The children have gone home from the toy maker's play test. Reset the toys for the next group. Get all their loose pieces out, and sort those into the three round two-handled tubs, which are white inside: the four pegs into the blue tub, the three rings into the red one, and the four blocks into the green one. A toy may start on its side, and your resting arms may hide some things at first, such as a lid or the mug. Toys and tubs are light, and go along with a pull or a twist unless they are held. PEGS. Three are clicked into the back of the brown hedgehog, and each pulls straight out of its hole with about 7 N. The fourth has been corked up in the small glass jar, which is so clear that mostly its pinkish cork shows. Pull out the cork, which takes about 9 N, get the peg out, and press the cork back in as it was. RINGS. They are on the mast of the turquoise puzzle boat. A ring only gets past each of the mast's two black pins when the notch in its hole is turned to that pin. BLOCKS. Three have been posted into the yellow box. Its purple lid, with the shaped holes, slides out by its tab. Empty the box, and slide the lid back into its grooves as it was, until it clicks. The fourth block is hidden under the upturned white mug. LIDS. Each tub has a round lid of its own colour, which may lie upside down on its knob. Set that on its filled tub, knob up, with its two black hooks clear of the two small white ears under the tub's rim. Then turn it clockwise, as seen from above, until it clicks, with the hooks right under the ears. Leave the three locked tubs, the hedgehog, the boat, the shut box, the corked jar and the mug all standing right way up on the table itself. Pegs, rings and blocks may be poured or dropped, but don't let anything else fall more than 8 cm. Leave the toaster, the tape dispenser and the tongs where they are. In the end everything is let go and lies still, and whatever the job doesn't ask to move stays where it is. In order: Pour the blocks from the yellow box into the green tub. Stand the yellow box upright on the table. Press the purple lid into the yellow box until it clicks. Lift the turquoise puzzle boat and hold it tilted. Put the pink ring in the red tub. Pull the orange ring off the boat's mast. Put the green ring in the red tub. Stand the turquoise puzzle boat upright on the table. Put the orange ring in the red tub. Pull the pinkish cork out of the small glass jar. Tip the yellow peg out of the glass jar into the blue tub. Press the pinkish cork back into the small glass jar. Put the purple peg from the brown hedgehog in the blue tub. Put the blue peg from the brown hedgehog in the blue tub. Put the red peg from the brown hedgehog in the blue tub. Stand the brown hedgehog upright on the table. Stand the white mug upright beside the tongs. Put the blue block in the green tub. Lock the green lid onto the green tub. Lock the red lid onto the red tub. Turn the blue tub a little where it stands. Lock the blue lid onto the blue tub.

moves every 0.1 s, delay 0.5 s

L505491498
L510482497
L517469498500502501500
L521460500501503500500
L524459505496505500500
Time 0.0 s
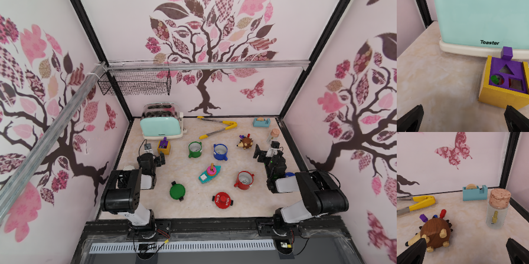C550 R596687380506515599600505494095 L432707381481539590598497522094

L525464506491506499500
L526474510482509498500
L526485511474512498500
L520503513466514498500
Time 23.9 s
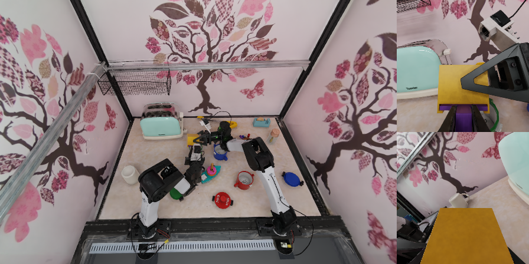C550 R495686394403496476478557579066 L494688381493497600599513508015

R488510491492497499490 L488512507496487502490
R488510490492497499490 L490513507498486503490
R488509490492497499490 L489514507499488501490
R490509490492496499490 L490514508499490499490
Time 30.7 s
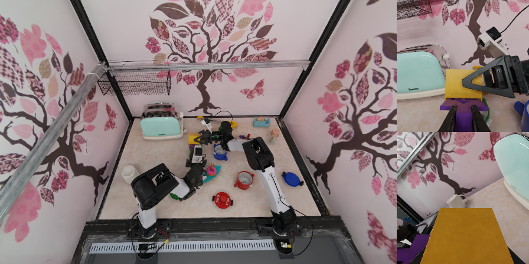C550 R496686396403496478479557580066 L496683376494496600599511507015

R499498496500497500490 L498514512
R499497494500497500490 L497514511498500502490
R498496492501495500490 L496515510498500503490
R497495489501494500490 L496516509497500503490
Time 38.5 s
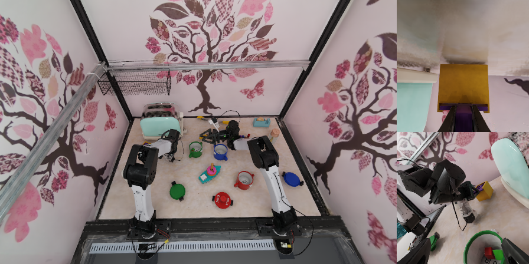C550 R507687398403496477479557580084 L427707386428561534464509407015

L493507488492499505520
L493507488493499505520
L493507487492499505517
L494508487492499504500
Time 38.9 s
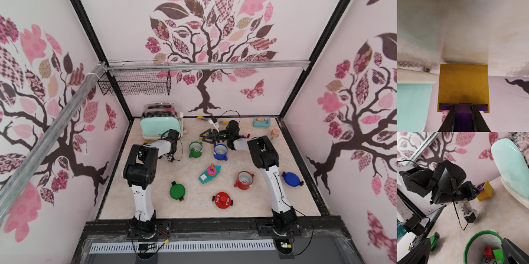C550 R507687398403496477479557580084 L426708387428560534464510407015

L495509487492499503500
L496509488493500502500
L497507491495500501500
L499503495497500501500
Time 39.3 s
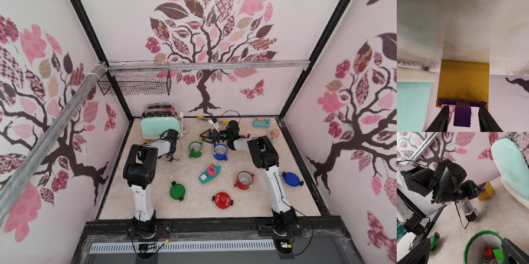C550 R507687398403496477479557580085 L425707387427559534465510407034

hold
hold
hold
hold
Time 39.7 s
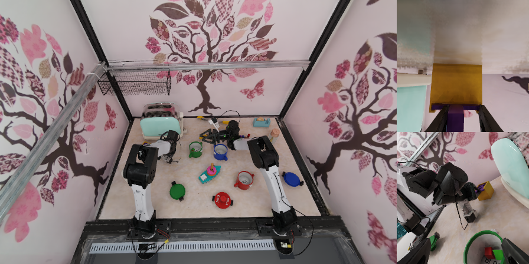C550 R507687398403496477479557580085 L424709384425559531465504407034

L506492500501499499500
L512484500502498499500
L519476500503499499500
L523469500504499498500
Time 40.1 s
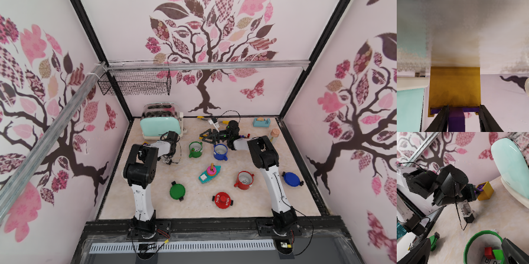C550 R507687398403496477479557580085 L424709384425559530465502406034

L528467497506499496506
L528464495508497494506
L538468484517494479508
L548471475525490465505
L560477464530487450507
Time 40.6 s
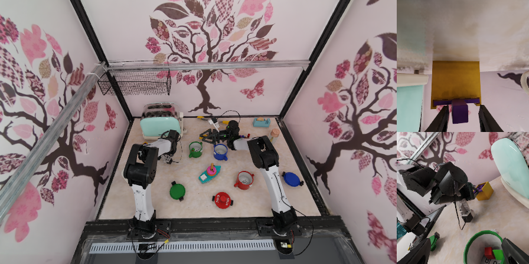C550 R507687398403496477479557580085 L426706383424559528466500406034

L567484458531484441505
L571494455526483436507
L574499456522482433505
L575501460517483432507
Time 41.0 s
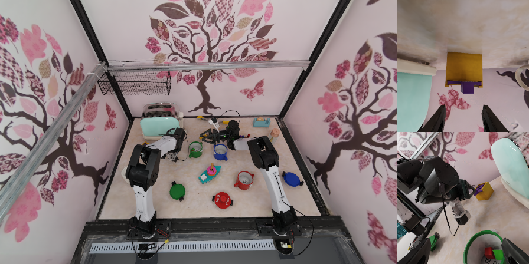C550 R507687398403496477479557580085 L436699380430564532470514406044

L576500463512484432505
L577498466506485434506
L578496467502487435500
L578496468497490437500
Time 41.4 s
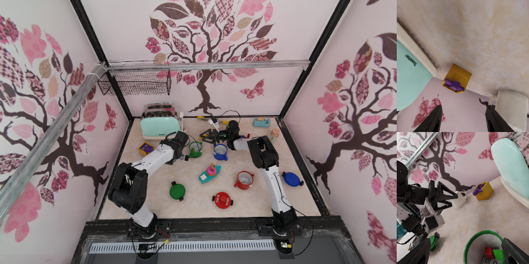C550 R507687398403496477479557580085 L454697365464582544499547411052

L576496467494492439500
L570493474493495446500
L564489480494497452500
L552484490497499462500
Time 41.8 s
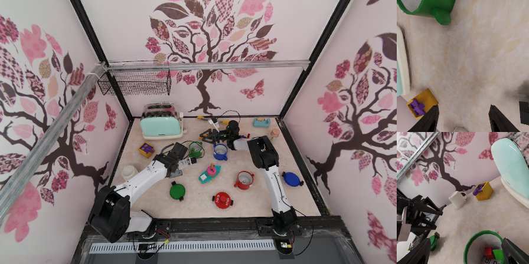C550 R507687398403496477479557580085 L473701351504588547539542418059

L543482496501501470500
L533478501503502477500
L525478503505503483500
L520478503505503486500
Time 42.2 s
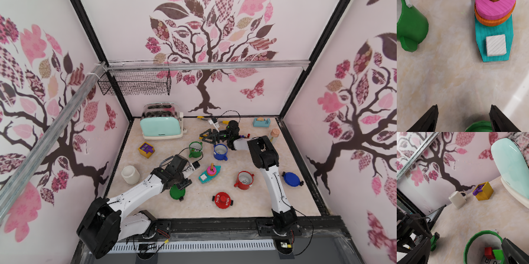C550 R507687398403496477479557580085 L489707340538583541559512420059

L517481502505503489500
L515482501504503490500
L514483501504503491500
L512485501504503492500
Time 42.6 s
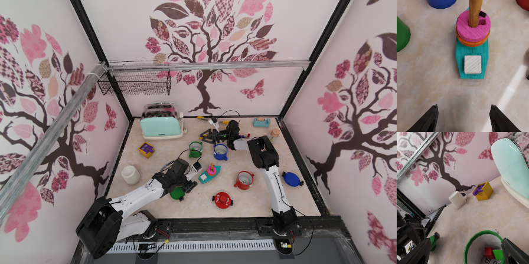C550 R507687398403496477479557580085 L496707338550577540562500422059

L509489500503502494500
L505494500502502497500
L502498500
hold
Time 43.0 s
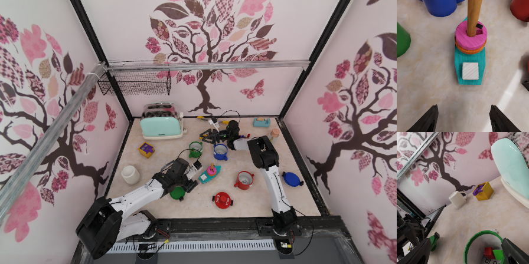C550 R507687398403496477479557580085 L498705339554574541562498422059

hold
hold
L505508505500498501500
L510515509499496500500
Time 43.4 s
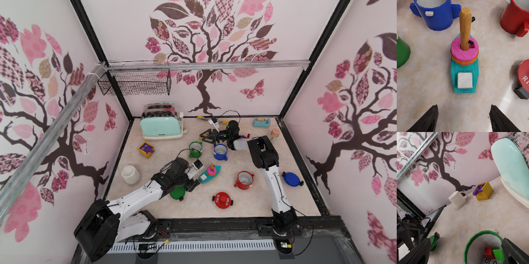C550 R507687398403496477479557580085 L501702339559569541560496420059

L516524513499496500500
L518528516500496500500
L518524517501497500500
L518518518503497499500
L515511517503497498500
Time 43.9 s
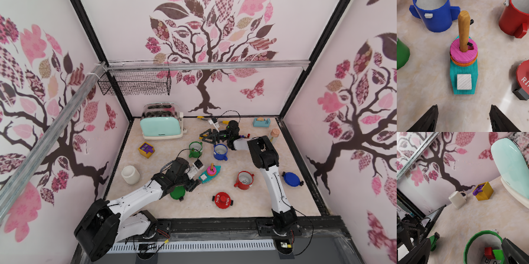C550 R507687398403496477479557580085 L503703339560569541560496420059

L514508516504498498500
L509502513503498499500
L506499510503498499500
L504496509502498499500
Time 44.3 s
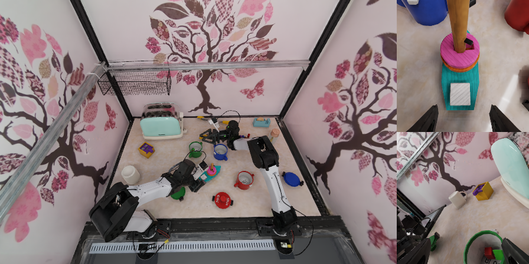C550 R507687398403496477479557580085 L508713342558572539560495420059

L504497508502498500500
L503498507
L502498507
L501499506
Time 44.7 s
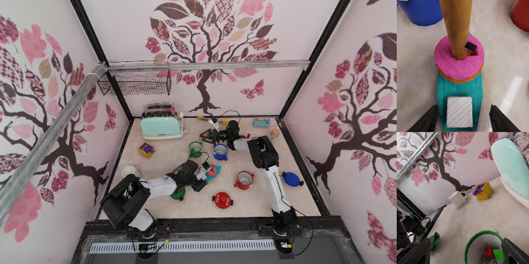C550 R507687398403496477479557580085 L510716344559571540560495420059

L500500503
hold
hold
hold
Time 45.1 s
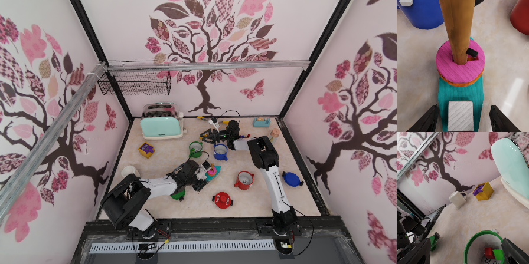C550 R507687398403496477479557580085 L511715345559570541561496421060

hold
L500500500500500500460
L500500500500500500460
L500500500500500500460
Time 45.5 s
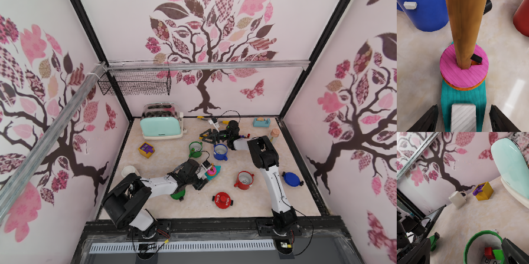C550 R507687398403496477479557580085 L511715346558570542562496421060

L500500500500500500475
L500500500500500500475
L500500500500500500475
hold
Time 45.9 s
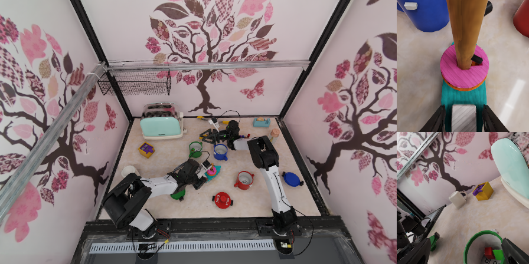C550 R507687398403496477479557580085 L511715346558570542562496421026

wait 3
R501490499491504500500 L500491499
R502480498482508500500 L500481500
R505467492472512501500 L498469498500500498490
R507453488468515503500 L497459496500500496490
R509449483465516507505 L489452491500500485490
R510452480462517510505 L484451486499500477490
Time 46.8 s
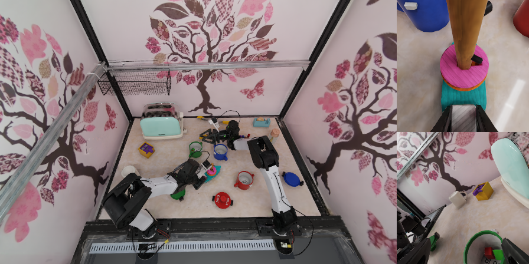C550 R507687398403496478480558579085 L511715346558570542562496421026

R512467476462515512500 L472456483496496467490
R513480473463514514500 L466464480493494462490
R511488476473510513500 L465465488488489454490
R509492480483507511500 L468460499486485449490
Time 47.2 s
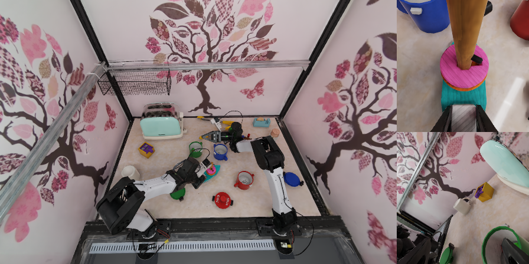C550 R510679394401493493490581558087 L510707344559570541562495422026

R505489489493504509500 L476454514485483447490
R503488494498502506500 L483450524484483447490
R501486496502501505500 L495449531484488451490
R501489495502500503500 L501449535485491455490
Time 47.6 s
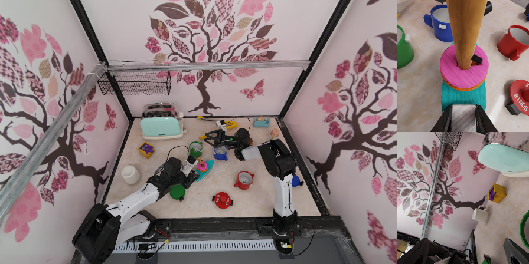C550 R514675385402486512489596525089 L497698341571552547567469433026

R500491495503500502500 L511449541486496459490
R500492495502500502500 L516442548488499462490
R500493495 L520439549495502467490
R500495496 L521442543500504473490
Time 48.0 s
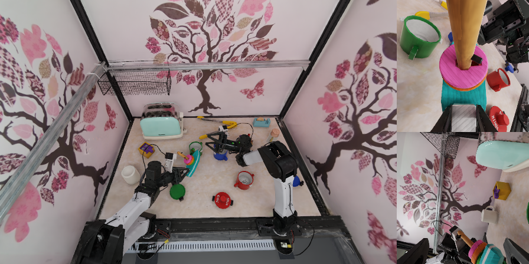C550 R515675384403482517485597517089 L488690349575529560557426464026

R500498498 L518453529504505480490
L516462518506506486490
L510470507508505492490
L506474501508504495490
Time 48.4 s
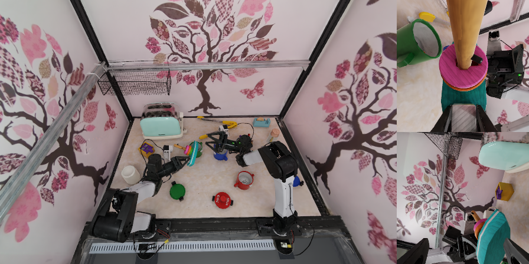C550 R515673383404480517483597518089 L491684365578517561528405491026

L503478498509503497490
L503480497509503498490
L502480498510503498490
L502481498510503498490
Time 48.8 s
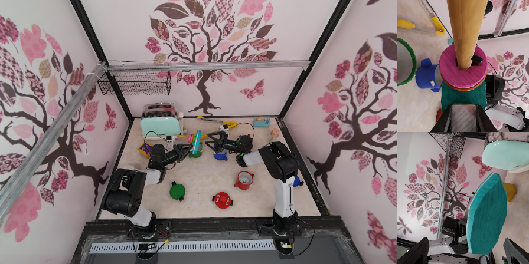C550 R515672382404479517482597519089 L495677374580507559513401495026

L502483498509502499490
L501487499506501499490
L500493500503500500490
L500496500
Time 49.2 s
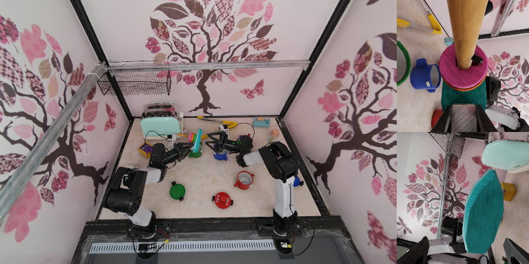C550 R515672382404479517483597519089 L496676374581506559511401494026

L499497500
L499498500
hold
hold
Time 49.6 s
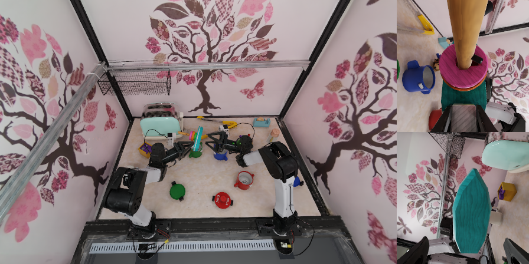C550 R515672382404479517483597519089 L496672374582501557510401488026

hold
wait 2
L500502500
L500502500
hold
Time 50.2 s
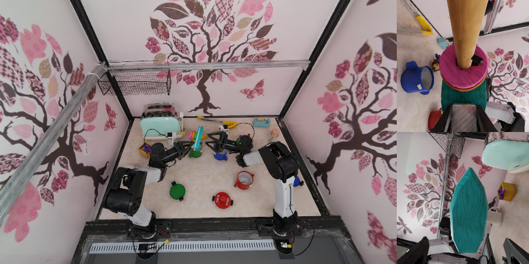C550 R515672382404479517483597519089 L496671374582500557510401487026

hold
hold
R493500503500497501500
R485500506499493503500
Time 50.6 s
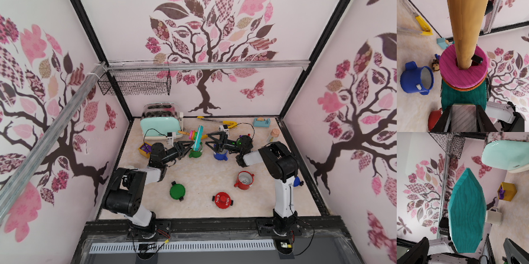C550 R515672382404479517483597519089 L496671374582501557510401487026

R477498509500492503500
R473502509500492502500
R474504506499495501500
R475504505499497500500
R479506506
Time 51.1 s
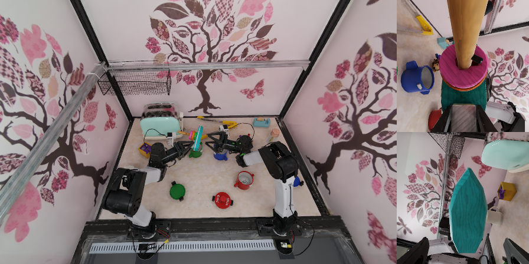C550 R514671383404478516481596519089 L496671374582501557510401487026

R482507507
R489510508
R494511509
R497512509
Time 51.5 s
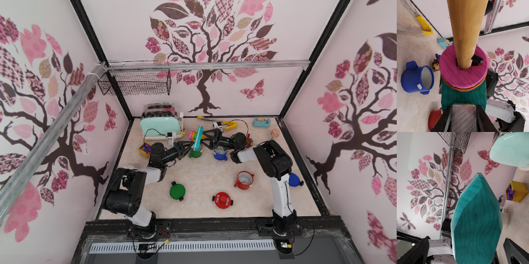C550 R506669384404475509477595520089 L496671373582501557510401487026

R498511508
R498510507
R498510507
R498509506
